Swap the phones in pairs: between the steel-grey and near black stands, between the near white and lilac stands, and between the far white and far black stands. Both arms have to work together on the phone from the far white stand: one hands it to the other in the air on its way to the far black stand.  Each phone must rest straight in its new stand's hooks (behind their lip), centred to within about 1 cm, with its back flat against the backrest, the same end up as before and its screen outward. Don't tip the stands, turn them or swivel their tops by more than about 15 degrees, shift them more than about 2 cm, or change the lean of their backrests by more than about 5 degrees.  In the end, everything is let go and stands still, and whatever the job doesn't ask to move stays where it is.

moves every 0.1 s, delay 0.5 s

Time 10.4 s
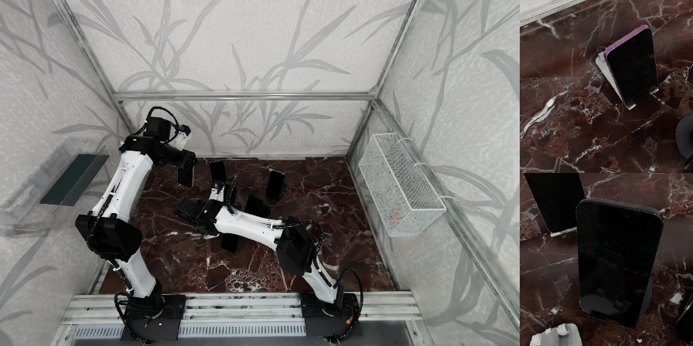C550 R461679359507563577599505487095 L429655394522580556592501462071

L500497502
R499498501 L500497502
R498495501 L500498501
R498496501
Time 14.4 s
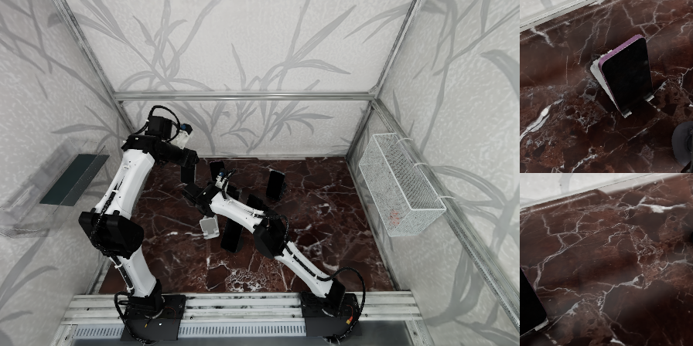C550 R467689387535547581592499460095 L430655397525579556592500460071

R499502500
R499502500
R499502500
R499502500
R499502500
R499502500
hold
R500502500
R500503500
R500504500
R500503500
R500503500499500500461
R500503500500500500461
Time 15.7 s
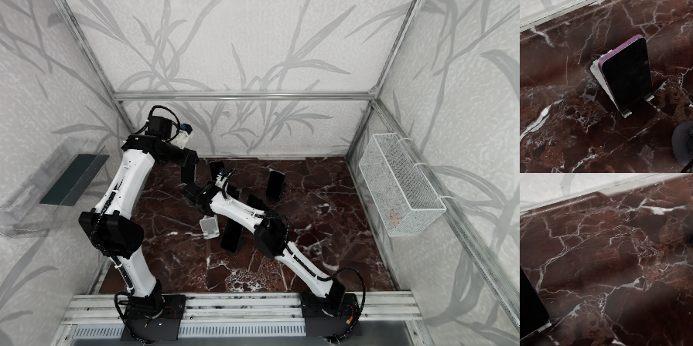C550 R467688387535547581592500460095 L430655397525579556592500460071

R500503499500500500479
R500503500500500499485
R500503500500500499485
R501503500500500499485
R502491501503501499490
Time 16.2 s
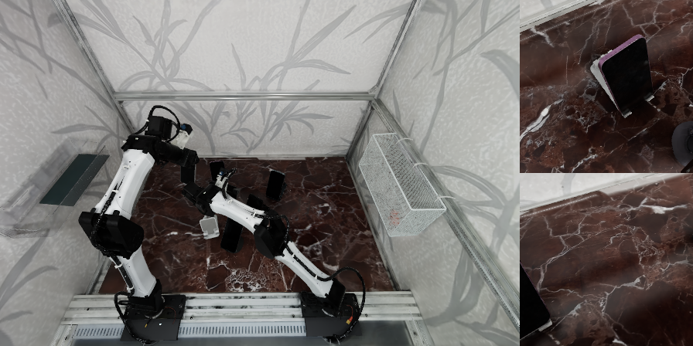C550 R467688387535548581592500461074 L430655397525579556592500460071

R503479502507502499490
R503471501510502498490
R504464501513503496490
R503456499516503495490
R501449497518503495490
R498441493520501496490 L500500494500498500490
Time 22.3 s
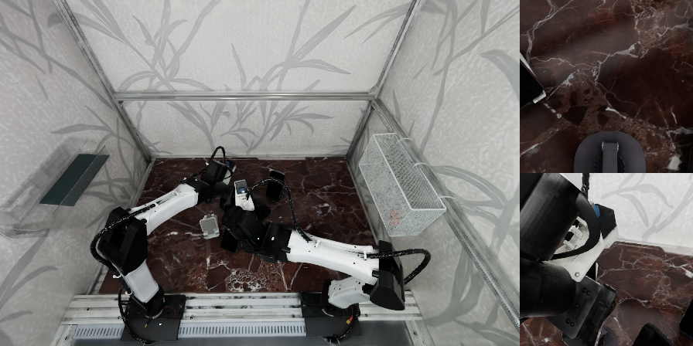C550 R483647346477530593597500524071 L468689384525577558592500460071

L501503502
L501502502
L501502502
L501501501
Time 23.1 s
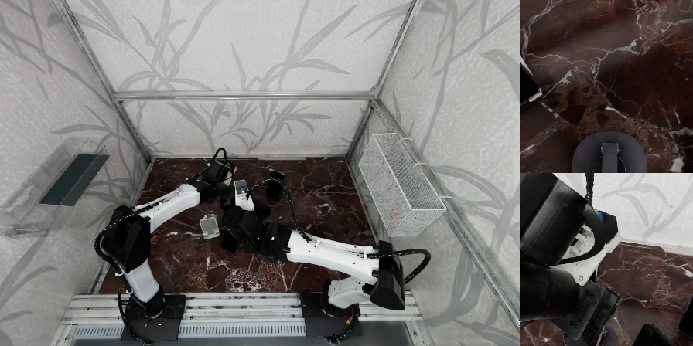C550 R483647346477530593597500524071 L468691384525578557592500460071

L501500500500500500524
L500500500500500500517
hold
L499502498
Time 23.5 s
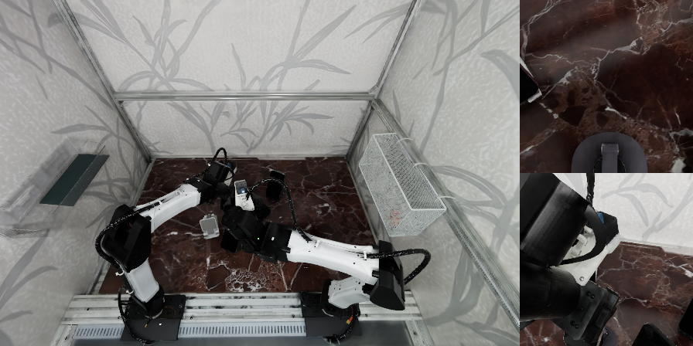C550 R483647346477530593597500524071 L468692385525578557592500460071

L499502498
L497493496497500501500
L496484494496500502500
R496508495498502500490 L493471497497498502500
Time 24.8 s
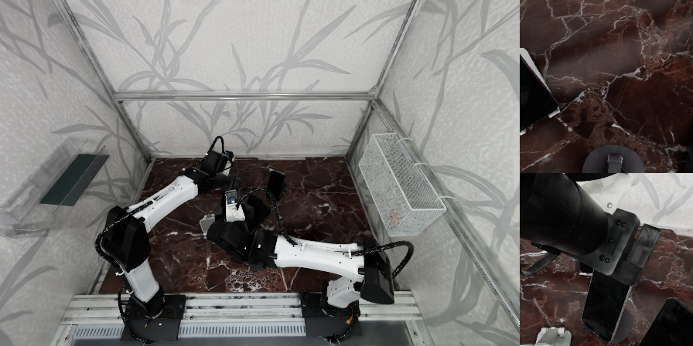C550 R477653340478534591597501523071 L467680388523576560593499465093

R489539498499502499490 L471488512509487499500
R494531501500502498490 L477490507506490499500
R498521501 L484490503505494500500
R501516501 L489491501503496500500
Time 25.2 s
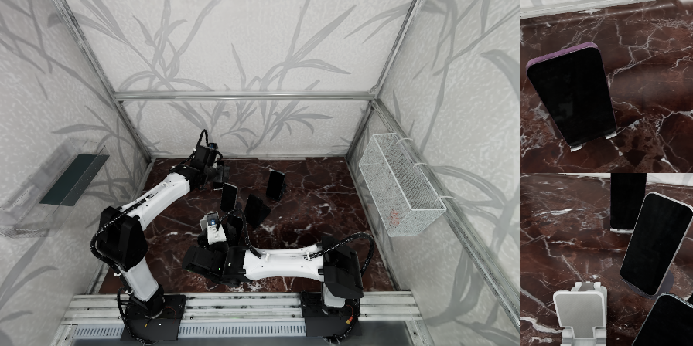C550 R460673329476543587597502526071 L452675398508569572599500488093

R503512501 L491492499503497501500
R504510501 L492492499503497501500
R504510501 L492492499503497501500
R504510500 L492493499502497500500
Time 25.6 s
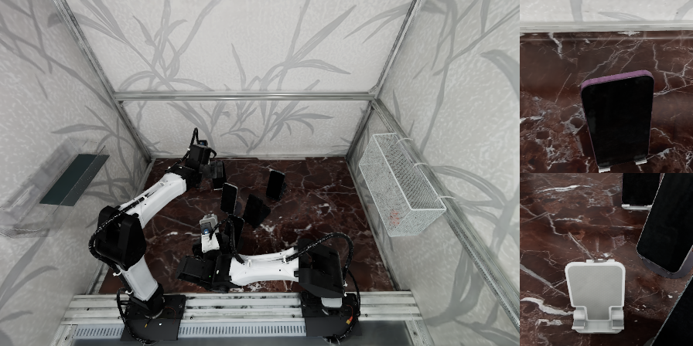C550 R456683328477545587597501525071 L444674402500565576600499500093

R504509500 L493493498
R504506500 L495493498
R503502501 L497494498
R502499501 L500498499
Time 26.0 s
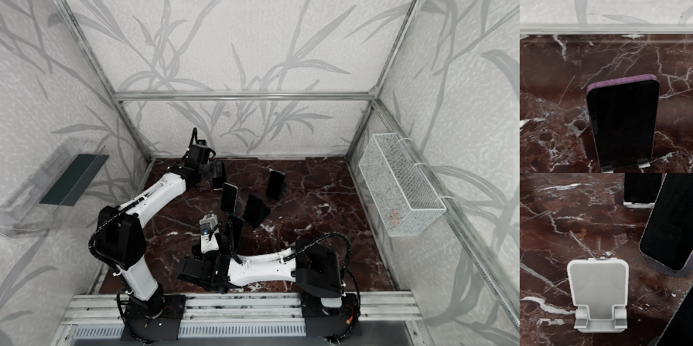C550 R455684328477544587597502525071 L444674402499564576600500502093

hold
L501502500
L501502500
L501502500
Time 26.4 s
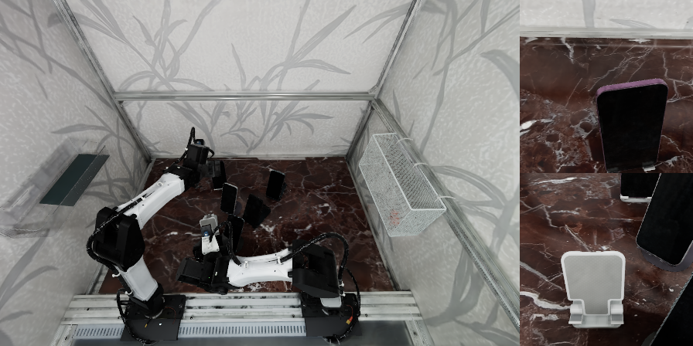C550 R456687328479545587597500524071 L442672402497563577600499504093

L501502500
L501502500
L501502500
L501502500
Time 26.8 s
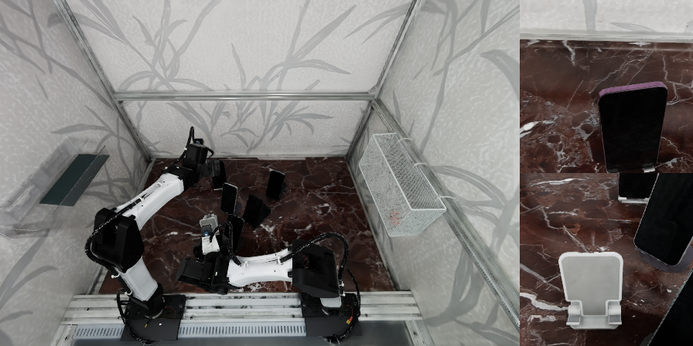C550 R456687328479545587597499524071 L442671402497563578600499504093

L501502500
L501502500
L501502500
L501502500
L501502500
L501502500
hold
R484487504504499506490
R468474508507499511490
R452462518512497516490
R441456528515496520490
R455471538515496513490
R472486549515498507490
R491495555510499499490
R501499555506499495490
R502506543502498496490
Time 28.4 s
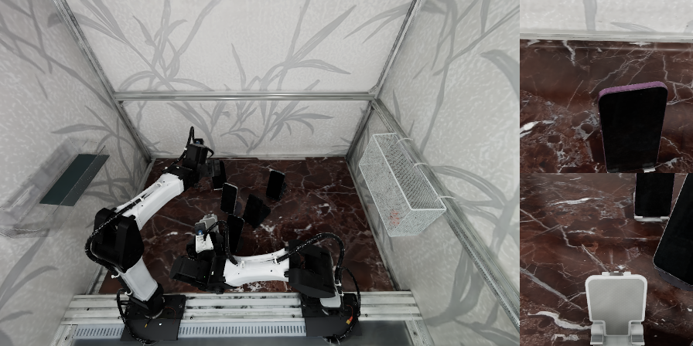C550 R448682329474537589596505527071 L442671402497563578600499504093

R497513530500497498490
R490520514498495500490
R486523504497494502490
R486519500497494503490
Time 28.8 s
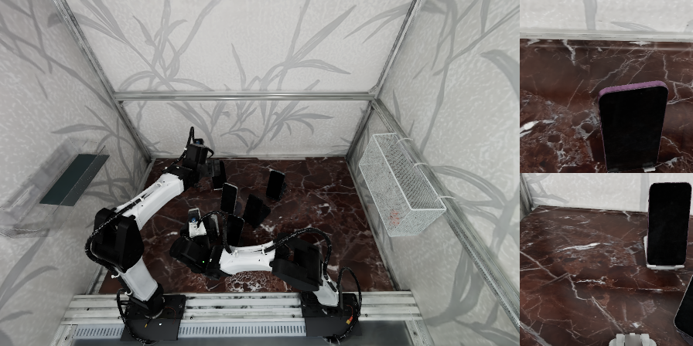C550 R442679342474526593596505526071 L442671402497563578600499504093

R487515501497495504490
R488512502497495505490
R488511502497495505490
R488508502498496505490
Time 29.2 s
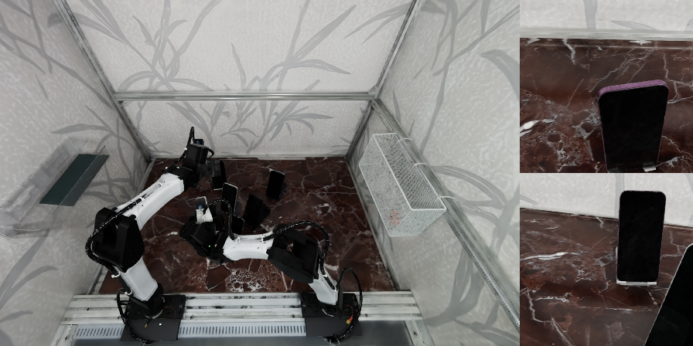C550 R447683356481526595598496521071 L442672402497563578600500504093

R489507503498496505490
R490505503498497505490
R490503503499497506490
R490502503499496506490
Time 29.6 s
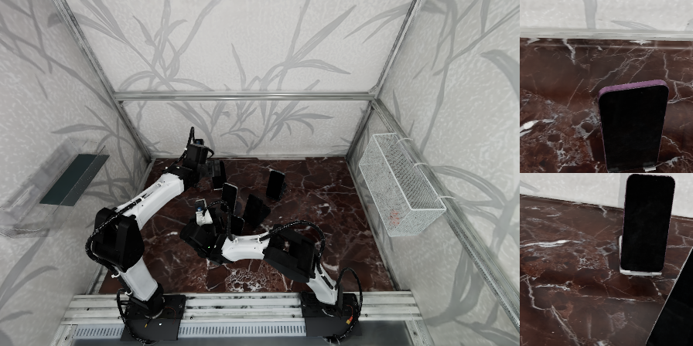C550 R446687356480528594597495522071 L442672402497563578600500504093

R489501502499496506490
R489502502499496506490
R489502502499496506490
R491501501499497505490
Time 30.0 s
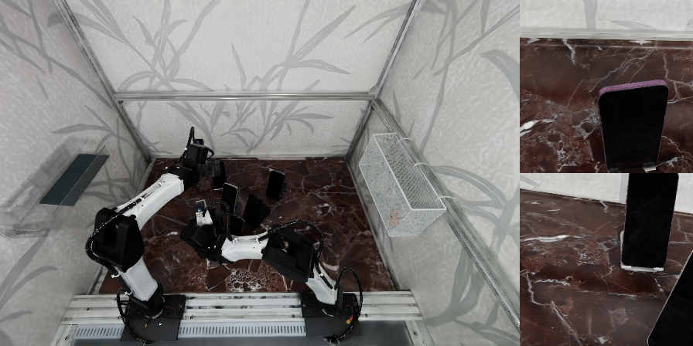C550 R446689356480529594597494522071 L442672402497563578600500504093

R493500501499498504490
R495498500499499503490
R497497500
R498497501
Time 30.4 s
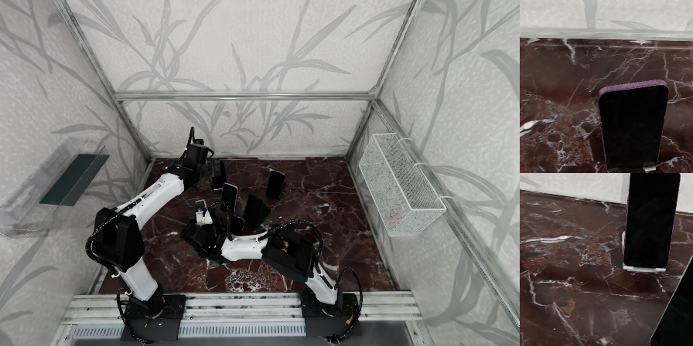C550 R446689357479529593597495523071 L442672402497563578600500504093

R499496501
R499497501
R500498500
hold
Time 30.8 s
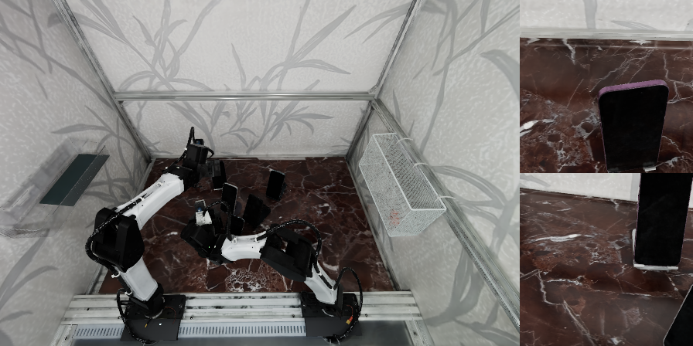C550 R444690357476530592597499525071 L442672402497563578600500504093

hold
hold
hold
hold
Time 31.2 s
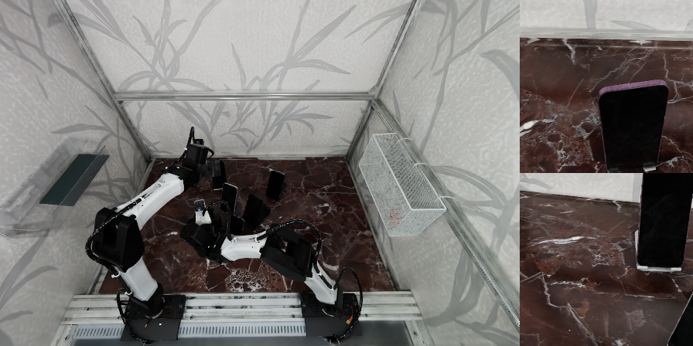C550 R443689357476529592597500526071 L442672402497563578600500504093

R501501500500500499523
R501500500500500499523
R501500500500500499517
R502502500
R502502500
R502502500
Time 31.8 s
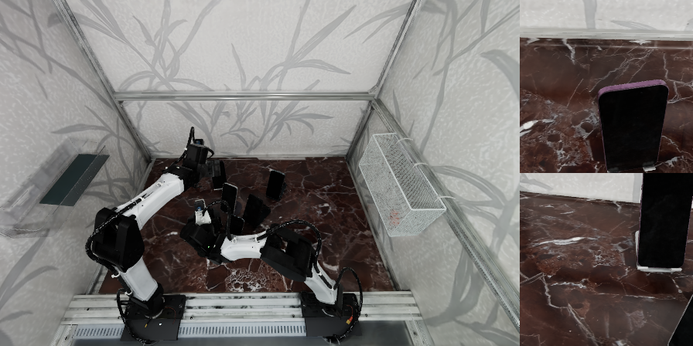C550 R443689357476529592597500526073 L442672402497563578600499504093

R507497493500501497500
R512491486500502496500
R517485477497502496500 L500502499501499501500
R521477470495501498500 L500503499500497501500
R529468465490501503500 L501505498500496501500
R538466464486501505500 L502507497500495501500
R549470468482503506500 L504509496500495501500
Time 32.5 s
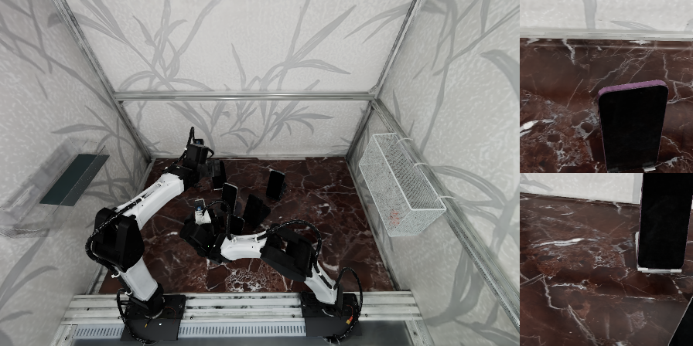C550 R444689357476529593597500525092 L442672402497563578600499504093

R555477469478503506500 L504510496499494501500
R560483470474503507500 L503512495499494502500
R565488469470503508500 L502513495499493502500
R571489470467503509500 L502512494499493502500
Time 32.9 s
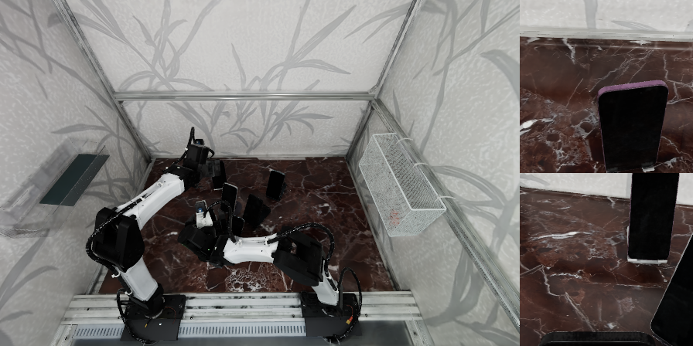C550 R448681350477534591597501524092 L442672402496563578600499505093

R576489471464503509500 L502512494499493502500
R577490470463502509500 L502513493498493503500
R574489467462501510500 L502514493498493503500
R569485466463499511500 L502513493498494503500
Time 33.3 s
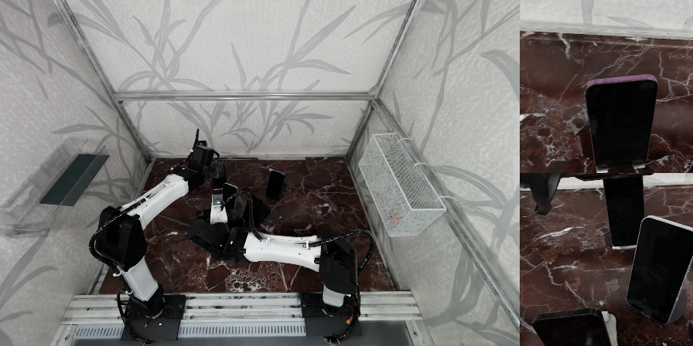C550 R461668343476544587597515520092 L445673401495563577600498508093

R565483466464498512500 L502511494499494502500
R557484468468498512500 L501509495499494502500
R548487469472497511500 L501508496499495502500
R535492472477496509500 L500507496499495503500
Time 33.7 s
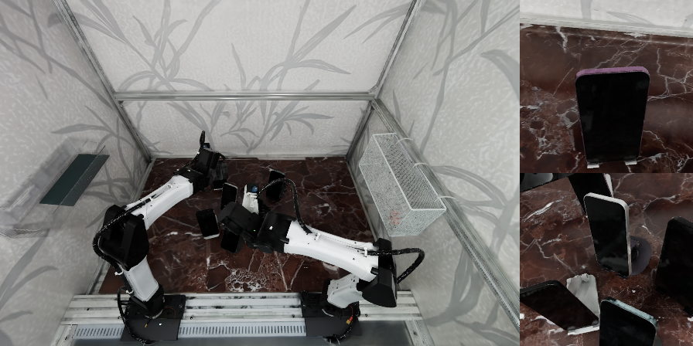C550 R483658339472563573594533507092 L448675400493563577599498511093

R526494476481495507500 L499505497500496503500
R518496483486495505500 L499503497500497503500
R514494489491497505500 L498503498500497502500
R506498491494496503500 L497503498500498502500
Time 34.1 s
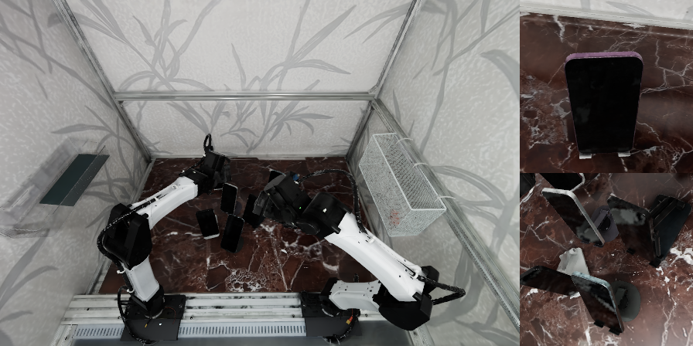C550 R509647336465577553586549486092 L451679398490565576599498514093

R499501491495495502500 L496503499500498503500
R495503490496494501500 L496503499500498503500
R495502492496495501500 L496502499500498503500
R496502493497495501500 L496503499500498503500
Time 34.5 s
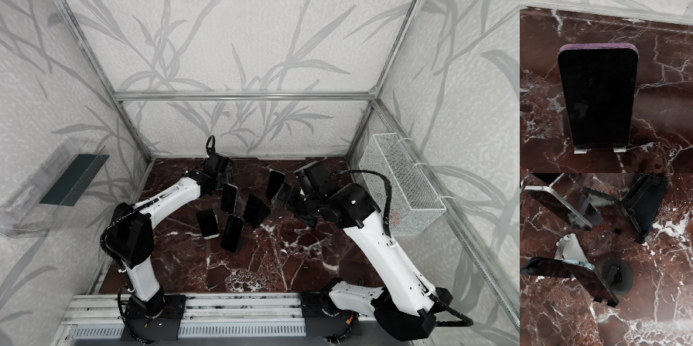C550 R519643334461581544581553476092 L453680398490565575599498516093

R496502494497496501500 L496502499500498503500
R497502495498497500500 L497502499
R498502496 L498502499
R499501498 L499502499
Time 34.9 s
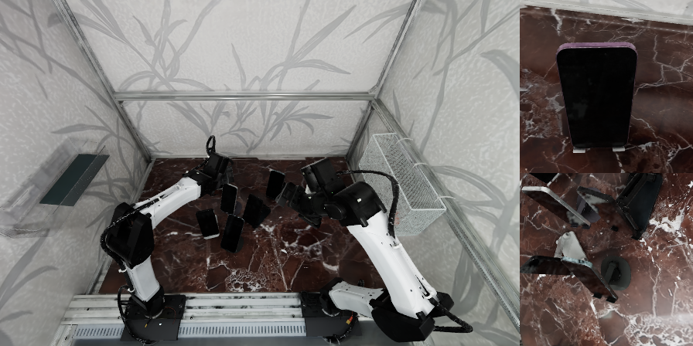C550 R522642334460581543580554473092 L453680398490565575599498516093

hold
hold
hold
hold
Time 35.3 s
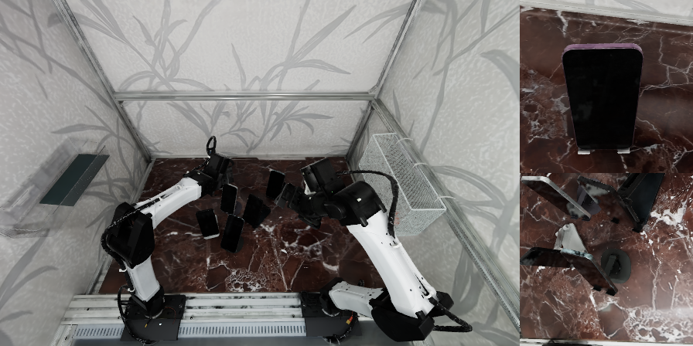C550 R521642333458582540580554474092 L452680398487564575598500517093

L499504513498501499500
L498506526497502499500
L498509548499501498500
L494510563502500497500
L493519552504501498500
L494525536504502499500
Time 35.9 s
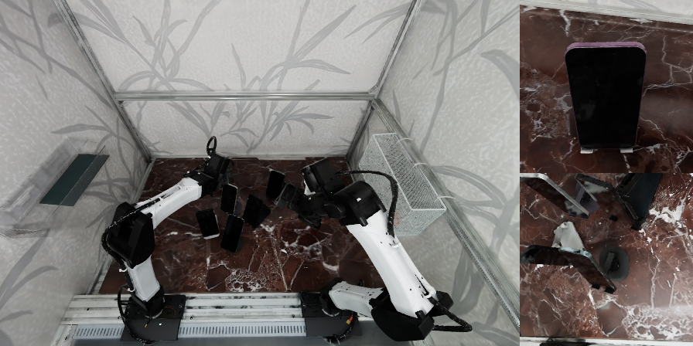C550 R521642332458582539581553474092 L452680398486565575598501518093

L498522520504504499500
L500517516504504499500
L499514515502504499500
L496513516501503499500
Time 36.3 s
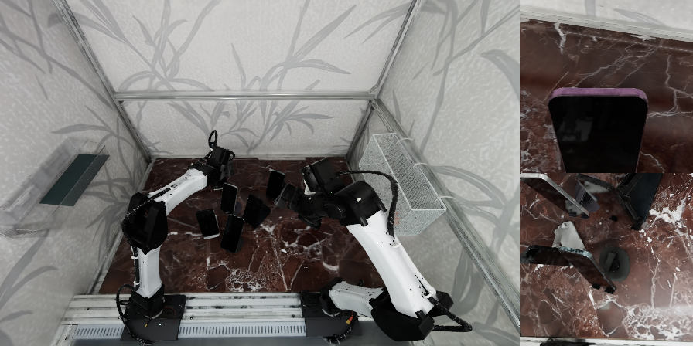C550 R521642332458582539581553474092 L451685412484565574598500521093

L496510515
L497505515
L500497514502502498500
L501493512503502497500
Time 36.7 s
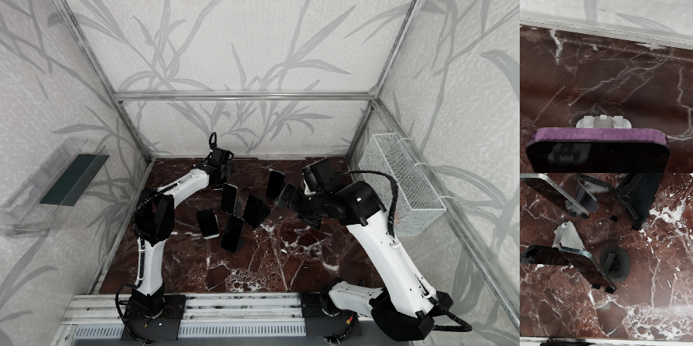C550 R521642332458582539581553474092 L449692418484564575598501521093

L502492510503502498500
L501495507502502498500
L500495507502502498500
L500495506502502498500
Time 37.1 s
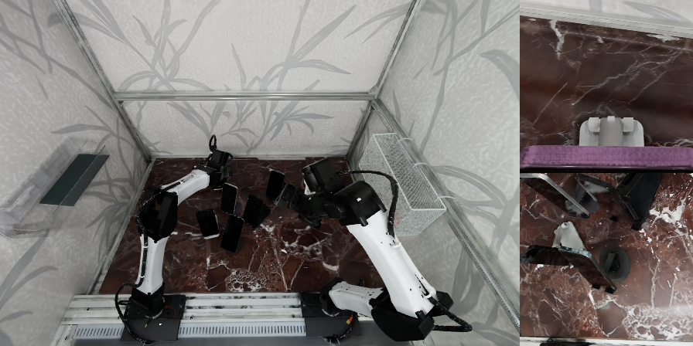C550 R521642332458582539581553474092 L447698420483565574598503521093

L500495506502502498500
L501495506502502498500
L502496505
L502497503
L502499501
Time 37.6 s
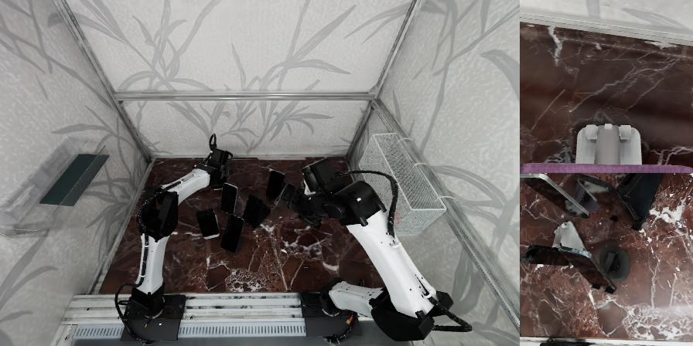C550 R521642332458582539581553474092 L447697422483565574598502521093

hold
hold
hold
L499501499500500500462
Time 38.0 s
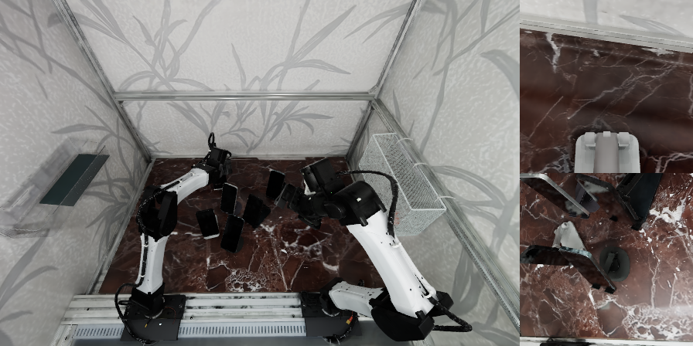C550 R521642332458582539581553474092 L447696423485564575598500520093

L499501499500500500462
L499501499500500500480
L499501499500500500486
L499501499499500500485
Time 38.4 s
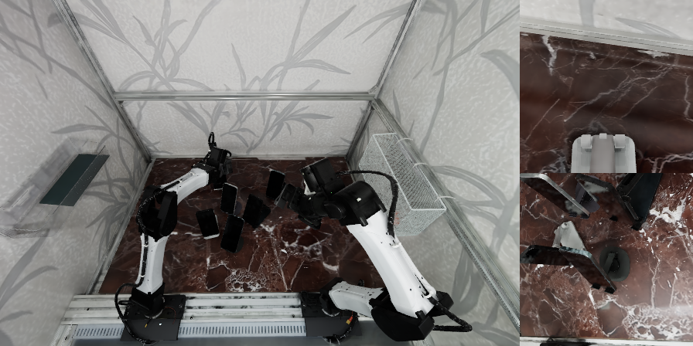C550 R521642332458582539581553474092 L448696424486564576598500519093

L499501499499500500485
L500489503502499500490
L500476507505499500490
L498469508505499500490
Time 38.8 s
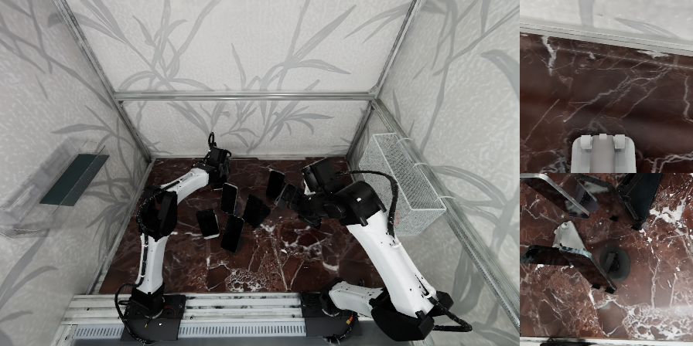C550 R521642332458582539581553474092 L448696424486564576598500519071

L497463509506499501490
L497458507505499501490
L497457505504499501490
L495453498500500501490
L494450493498502500490
L480460473487504499490
L468470453478505498490
L456482436472506496490
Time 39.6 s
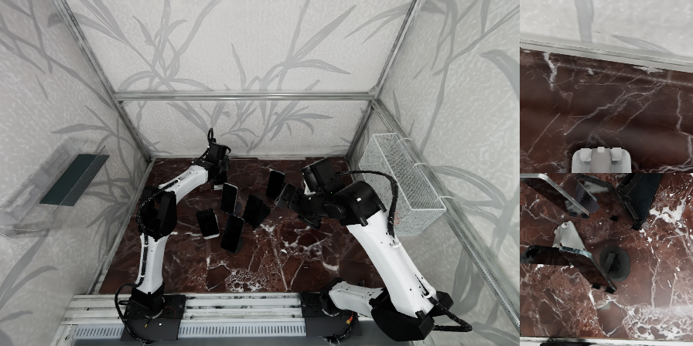C550 R521642332458582539581553474092 L448691426486562577598499518071

L452485427471506495490
L455496424471506494490
L460512421468507494490
L465526420467507494490
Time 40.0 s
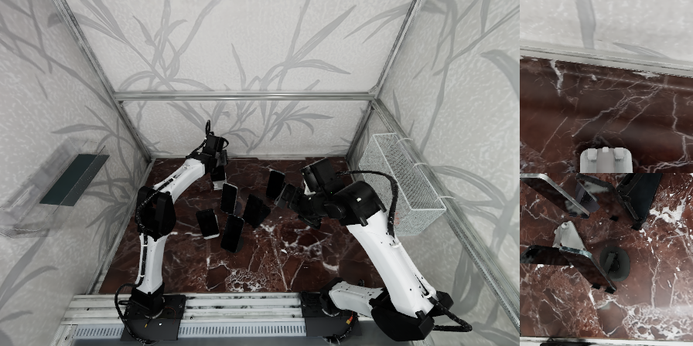C550 R521642332458582539581553474092 L445683424488567573599501516071

L467532421466507494490
L470533421468506494490
L473530424470506494490
L482532428474505495490
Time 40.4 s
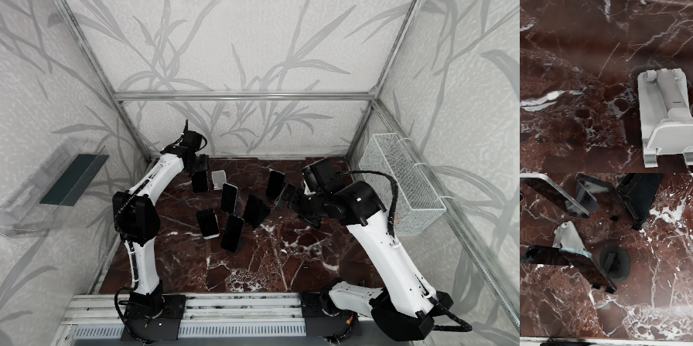C550 R521642332458582539581553474092 L428682407492585552599500514071

L490535432477504496490
L501537441481503498490
L506536452486501499490
L507528468492501499490
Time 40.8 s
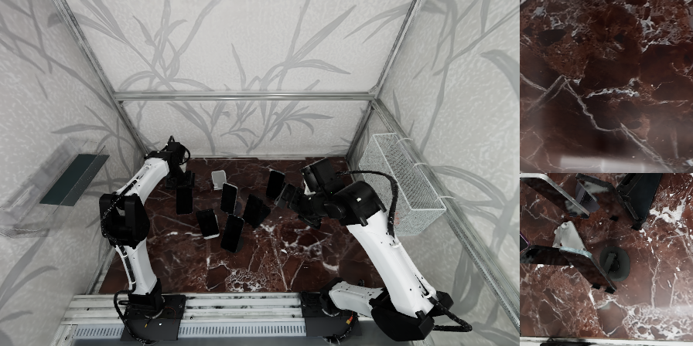C550 R521642332458582539581553474092 L415696386498598520599500511071

L506522480495500499490
L505515487497500499490
L505514489497500499490
L505512485494500499490
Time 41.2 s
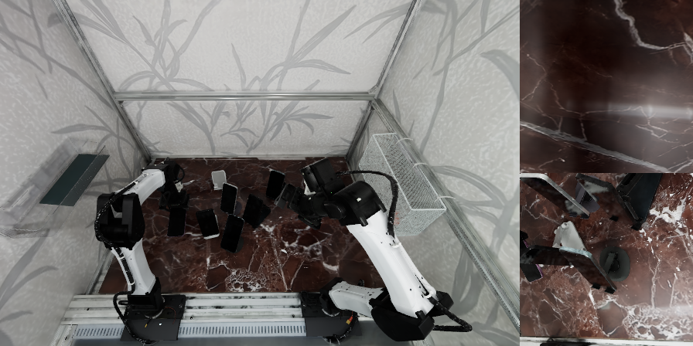C550 R521642332458582539581553474092 L410710369501600498600499509071

L505511482492500500490
L505508482492500500490
L504507482492500500490
L504507481492500500490
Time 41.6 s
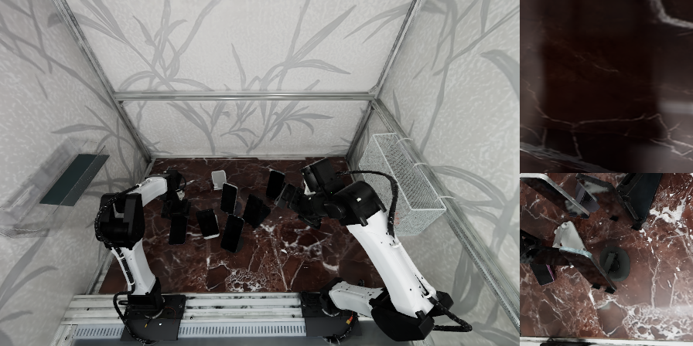C550 R521642332458582539581553474092 L410720364501600495600500509071

L503506482492500500490
L503506482492500500490
L504506483492500500490
L503506483492500500490
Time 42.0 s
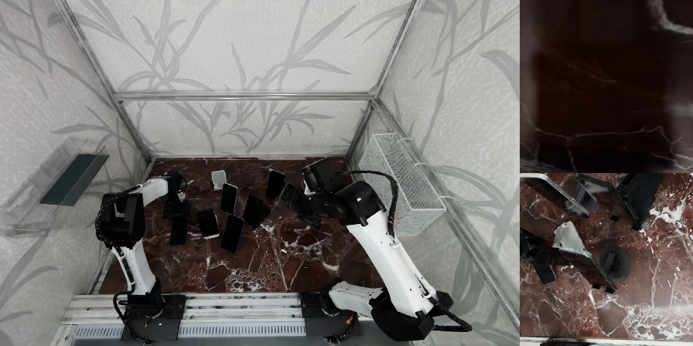C550 R521642332458582539581553474092 L411722364501600495600499509071

L503505484493500500490
L502503488495500500490
L501500493
L501497497
L500497498
L500497498
L500497499
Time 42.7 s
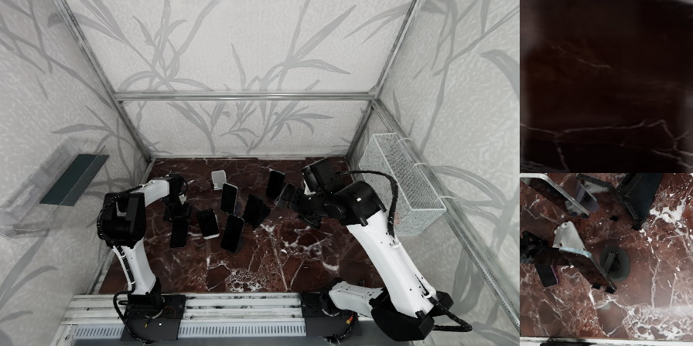C550 R521642332458582539581553474092 L411724362501600491600500508071

L500497500
L500498500
L500498501
L500498502
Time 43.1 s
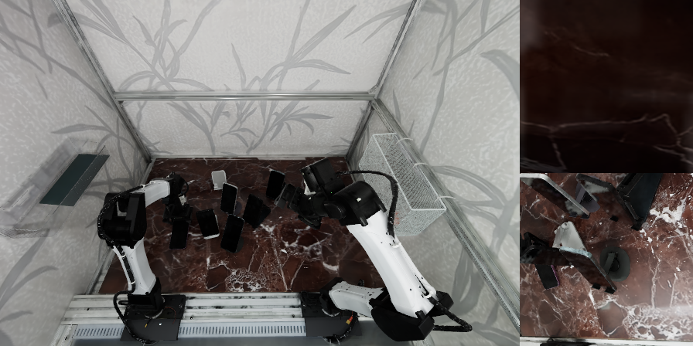C550 R521642332458582539581553474092 L412724360501599489600500508071

L500498502
L500498502
L500498502
L500498502
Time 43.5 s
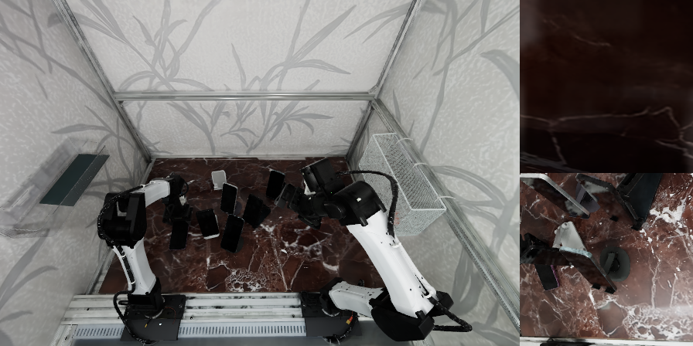C550 R521642332458582539581553474092 L412724359501599488600500508071

L500498502
L500498502
L500498502
L500498502
L500498502
L500498502501500500523
L500499501500500500523
L500499501500500500518
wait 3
L500490497499500500500
L500480494498500500500
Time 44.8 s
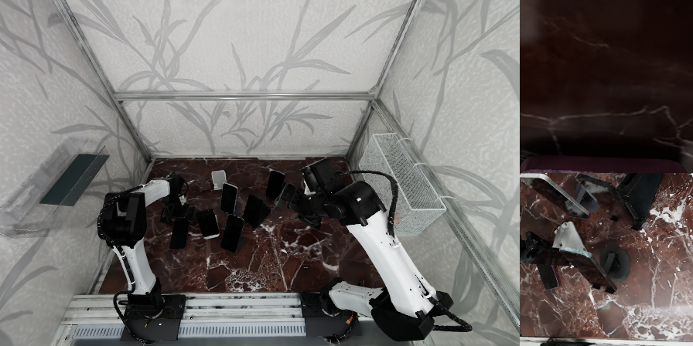C550 R521642332458582539581553474092 L412723360501599488600500508093

L499467497498501498500
L499458501498503497500
L498449518504504495500
L496444530508506493500
L510442537515506494500
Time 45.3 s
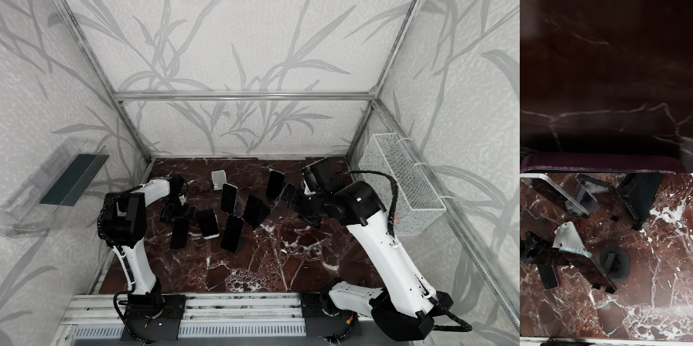C550 R521642332458582539581553474092 L412723359501599487600500508093

L526443538519506495500
L545452528520507497500
L559454523521509498500
L565456522523508498500
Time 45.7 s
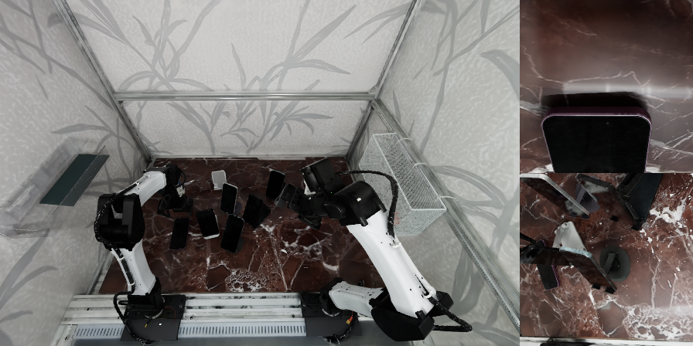C550 R521642332458582539581553474092 L412709365504600491600497506093

L566455526525507498500
L566458530527505498500
L567460532528505498500
L569465532530505497500
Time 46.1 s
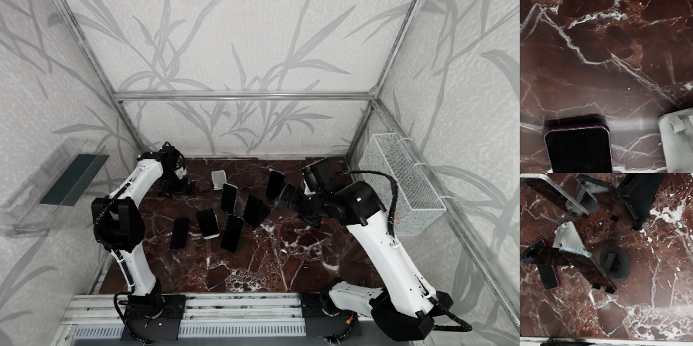C550 R521642332458582539581553474092 L420692376508599510600492498093

L571466532531505496500
L575470532533504495500
L578472532535504493500
L576483529534504492500
